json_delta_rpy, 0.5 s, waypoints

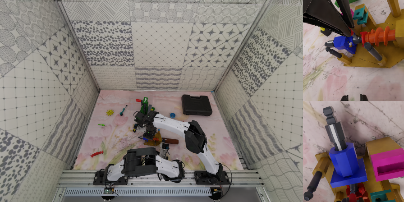R 239 71 67, 0 0 -100, 93 -38 0, 7. L 136 46 59, 79 38 -48, 9 -84 -53, 15. Camera -116 76 888, 64 -1 -77, 0 -100 2

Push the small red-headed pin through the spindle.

{"right": {"position": {"x": -0.9, "y": -0.7, "z": -20.4}, "rotation": {"roll": -0.2, "pitch": 0.4, "yaw": 0.0}, "grip": 0.00}, "left": {"rotation": {"roll": 0.0, "pitch": 0.0, "yaw": 0.1}}}
